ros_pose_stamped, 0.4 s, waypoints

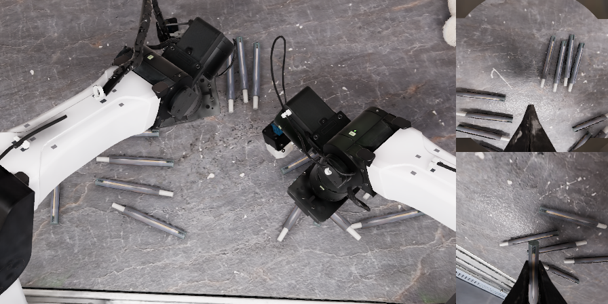R 203 -125 72, 2 6 -100, 68 -73 -3, 13. L 356 69 87, 36 -3 -93, 17 -98 10, 0. Camera 6 13 838, 33 -1 -94, -2 -100 0
right_pose: {position: {x: 0.2033, y: -0.1251, z: 0.0722}, orientation: {x: -0.931, y: -0.364, z: -0.021, w: 0.022}}
right_gripper: {position: 0.0129}
left_pose: {position: {x: 0.3560, y: 0.0695, z: 0.0865}, orientation: {x: 0.978, y: 0.092, z: 0.182, w: 0.034}}
left_gripper: {position: 0.0000}

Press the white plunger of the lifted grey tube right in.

right_pose: {position: {x: 0.2895, y: -0.1198, z: 0.0783}, orientation: {x: -0.995, y: 0.091, z: -0.031, w: -0.015}}
right_gripper: {position: 0.0000}
left_pose: {position: {x: 0.2949, y: 0.0452, z: 0.0758}, orientation: {x: 0.904, y: 0.259, z: 0.311, w: 0.136}}
